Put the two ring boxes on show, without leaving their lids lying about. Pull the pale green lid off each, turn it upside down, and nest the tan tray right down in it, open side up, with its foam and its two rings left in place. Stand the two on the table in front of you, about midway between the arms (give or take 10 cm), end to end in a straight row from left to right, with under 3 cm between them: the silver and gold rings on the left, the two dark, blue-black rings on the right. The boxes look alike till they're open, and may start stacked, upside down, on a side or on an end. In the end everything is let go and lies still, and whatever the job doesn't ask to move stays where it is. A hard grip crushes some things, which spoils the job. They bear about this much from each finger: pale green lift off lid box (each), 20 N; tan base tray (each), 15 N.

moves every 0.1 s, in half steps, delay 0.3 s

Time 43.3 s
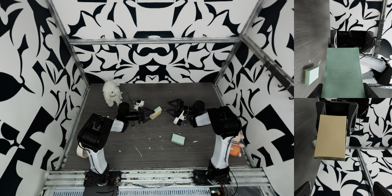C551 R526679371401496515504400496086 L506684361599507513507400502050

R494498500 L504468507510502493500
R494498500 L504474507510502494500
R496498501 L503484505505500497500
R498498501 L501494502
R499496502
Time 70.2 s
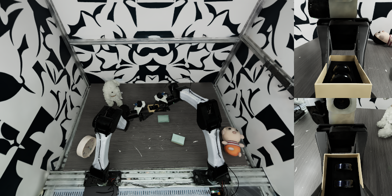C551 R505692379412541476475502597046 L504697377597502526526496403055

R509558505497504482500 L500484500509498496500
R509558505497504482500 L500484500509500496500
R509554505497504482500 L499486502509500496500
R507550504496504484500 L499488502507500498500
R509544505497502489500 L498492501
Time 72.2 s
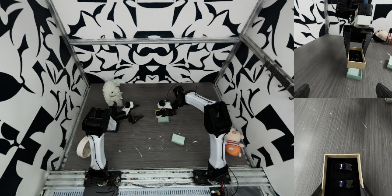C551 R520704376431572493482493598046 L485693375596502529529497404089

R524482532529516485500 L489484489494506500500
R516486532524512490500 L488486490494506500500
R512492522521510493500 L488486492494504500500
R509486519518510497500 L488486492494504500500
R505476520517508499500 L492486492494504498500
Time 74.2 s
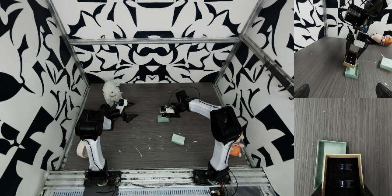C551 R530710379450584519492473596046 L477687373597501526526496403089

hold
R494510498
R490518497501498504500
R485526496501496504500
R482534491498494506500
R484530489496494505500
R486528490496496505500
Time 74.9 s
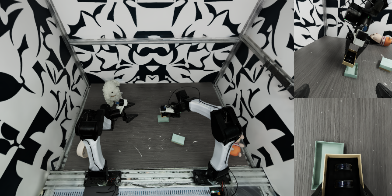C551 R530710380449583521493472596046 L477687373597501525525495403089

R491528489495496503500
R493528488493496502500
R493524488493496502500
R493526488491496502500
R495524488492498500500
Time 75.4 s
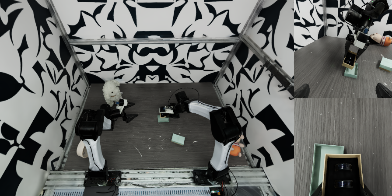C551 R528710380447582522493470595046 L477687373597501525525495403089

R496518491
R491508487
R487502486
R483500481
R483498481
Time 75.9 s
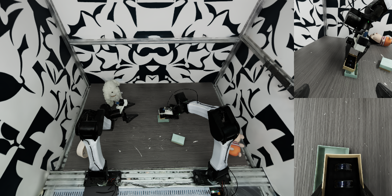C551 R527713378447582519492472596046 L477687373597501525525495403089

R483494481
R485490481
R492490485498504501500
R496492491495504505500
R501494496490506507500
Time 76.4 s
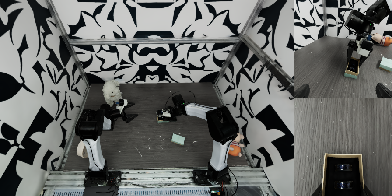C551 R523715375445582517491474596046 L477687373597501525525495403089

R502496494487504509500
R502498494485504510500
R501504496482504512500
R504506499480506513500
R504502501482506514500
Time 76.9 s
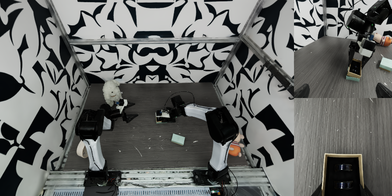C551 R521715372442580514492478597046 L477687373597501525525495403089

R502504501480506511500
R501506498480504511500
R502508499480504511500
R503508497478504511500
R503510497479506509500
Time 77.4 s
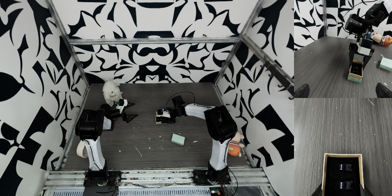C551 R520716371436576507495487599046 L477687373597501525525495403089

R502512494479504509500
R504516493482504505500
R505518491487504503500
R506518493490504497500
R508518494493502496500
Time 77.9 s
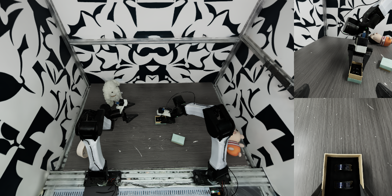C551 R519716371429571501497496600046 L477687373597501525525495403089

R508518494493502496500
R510518494493502496500
R510518494493502494500
R510518494493502494500
R510516494493502494500
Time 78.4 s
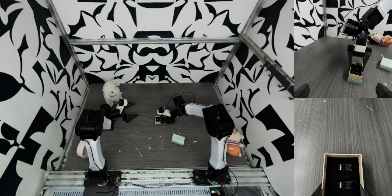C551 R519717371428569500498498600046 L477687373597501525525495403089

R509516496495502495500
R509516496495502495500
R509514496496502493500
R509514496496502493500
R504508499499502496529
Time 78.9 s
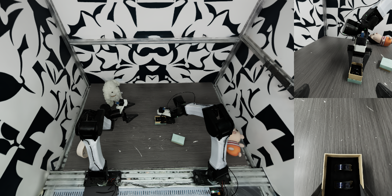C551 R519717371427568500498498600046 L477687373597501525525495403089

R499502502500500500529
R500500500500500500516
R497488503
R496482507505500504500
R496480507505500504500
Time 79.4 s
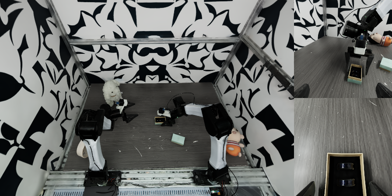C551 R519719370428570498498501600074 L477687373597501525525495403089

R496480507505500504500
R496480507505500504500
R496482507505500504500
R496482507505500504500
R496482507505500504500
R496482505505500504500
R496482505505500504500
R496484505505498504500
R497488503
R498494499
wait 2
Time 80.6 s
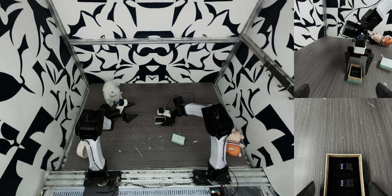C551 R519718371428569499498500600074 L477687373597501525525495403089

hold
hold
hold
hold
R499500502501500498516 L515506492499502504500
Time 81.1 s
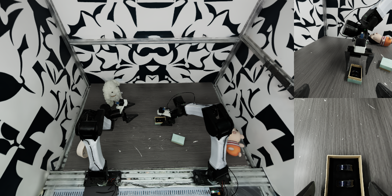C551 R519718371427569499498500600074 L477687373597501525525495403089

R499500502501500498516 L528510483498504506500
R501498502501500498508 L550518468497510510500
R501496502 L570522459498514514500
R499494502 L577528455498514516500
R499486502 L574534456497514520500
R501478502 L573538456496512522500
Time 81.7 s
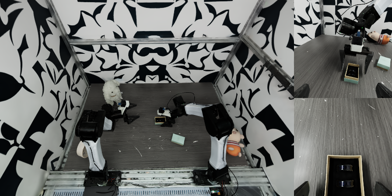C551 R519718370427569498498500600090 L482688370598504522522495403089

R501470502 L573540456495514524500
R499476502 L555532468498510520500
R508466500 L554530471500512523500
R517458499 L558526471502514523500
R525446499 L570524466503520526500
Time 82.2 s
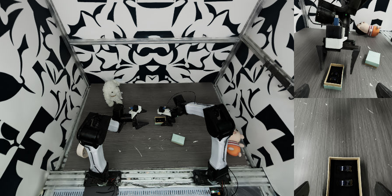C551 R519714371427568499498499600090 L497693360598515510511495401089

R520456502 L552518471503516519500
R535462500 L550522468504518522500
R547466495 L553526465504520524500
R554466494494500498500 L560522465506522524500
R560456494 L569528455505528528500
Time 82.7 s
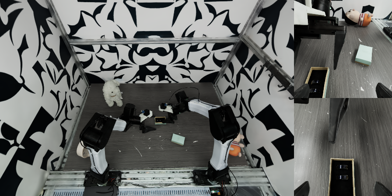C551 R521705371427568500497497600090 L509698353596527498500496400089

R556456493 L560540455502528530500
R551462489 L551546458500526529500
R543470487494498500500 L540550459498524529500
R535478485494498500500 L531546463497522526500
R529482487494498500500 L527538470498520522500
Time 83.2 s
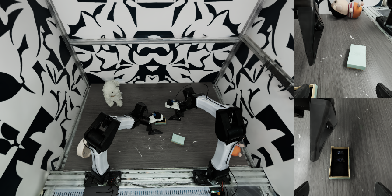C551 R530697373427569502499496600090 L521699348592538487486501401089

R524484490494498500500 L522532473497518518500
R519484493 L517528476498516516500
R515488492 L512526479496512513500
R513492491 L512524479497512512500
R512492493 L514522481497510512500
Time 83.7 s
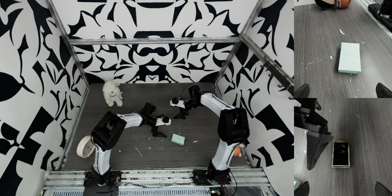C551 R538692372428569501498497600090 L529704343583550476472500404089

R514488496 L516520482497512512500
R513486497 L516518482497512510500
R511490497 L511518484498508508500
R507494496 L504518485496506507500
R504496495 L501516488496504507500
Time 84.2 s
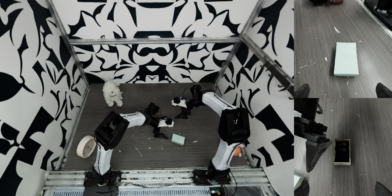C551 R540691372428569500497497600090 L532705341579554472467499406089

R503496497 L501516490496504505500
R503496497 L503514490496504505500
R503496497 L503512490497504503500
L502510492497504503500
L501506496
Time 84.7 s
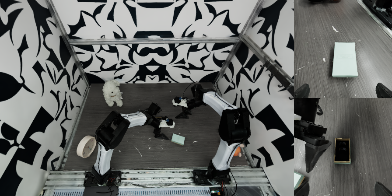C551 R540690371428569500497497600090 L532706340578556471466499406089

hold
hold
hold
hold
L507504498498500499495
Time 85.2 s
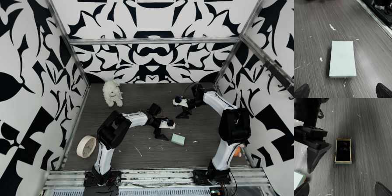C551 R541689371427569499497499600090 L533707339576557469464497407089

L513510497498500499495
L525522492499498498495
L536528491501498498495
L540530492501496498495
L535532495500494500495
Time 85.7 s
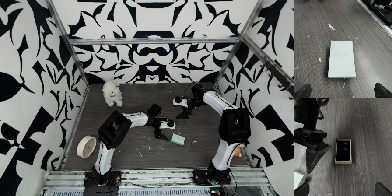C551 R541689371427569499498499600090 L533708338576557468464497407085

L527524501501494498495
L522518504501494498495
L519514505502494499495
L518514503502494499495
L518512503501496498495
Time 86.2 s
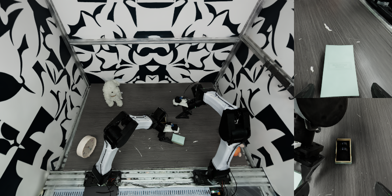C551 R541689371427569499498499600090 L539714335576557467463496407076

L515510504501496498495
L513512504501496498495
L515508504501494498495
L515504506502496499495
L510500507502496499495
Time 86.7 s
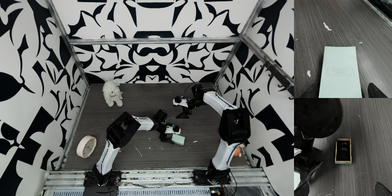C551 R541689371427569499498499600090 L542718334576557467463496407066

L506500508501496498495
L504498507501496498495
L504498507501496498495
L504498507501496498495
L502500507501496498495
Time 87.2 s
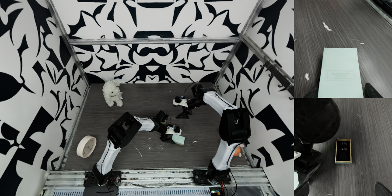C551 R541689371427569499498499600090 L543719334576557468463497407057

L501502504500496500495
hold
hold
L497504497
L497504497
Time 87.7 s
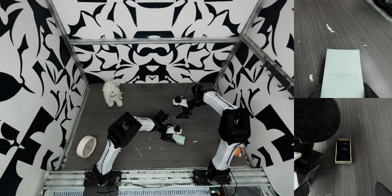C551 R541689371427569499498499600090 L544718335577556469465498406050

L497504497
L497504497
L497502497
L497502497
L497502497
L497502497
L497502497
